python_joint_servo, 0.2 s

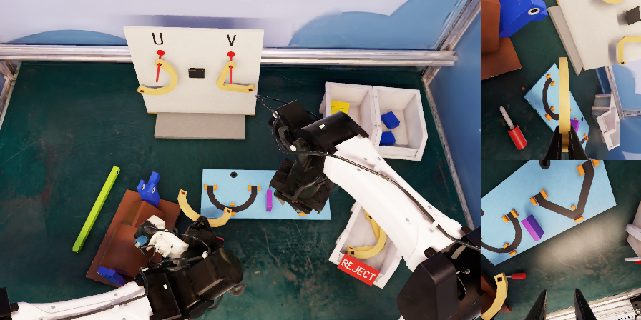R joints 28 104 91 -75 -3 58, 294 -136 139, -1 6 -100, -51 -86 -5, 25. L joints -65 89 42 2 -50 -106, 263 43 109, 89 -7 -46, 39 -43 81, 8. Camera -2 -3 859, 48 -4 -88, -2 -100 3
right.servo_j([0.489, 1.808, 1.596, -1.316, -0.059, 1.017])
right.gripper.move(0.025)
left.servo_j([-1.129, 1.550, 0.726, 0.035, -0.880, -1.845])
left.gripper.move(0.008)

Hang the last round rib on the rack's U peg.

right.servo_j([0.534, 1.881, 1.667, -1.352, -0.120, 1.181])
right.gripper.move(0.026)
left.servo_j([-1.195, 1.759, 0.663, 0.590, -1.068, -1.806])
left.gripper.move(0.000)
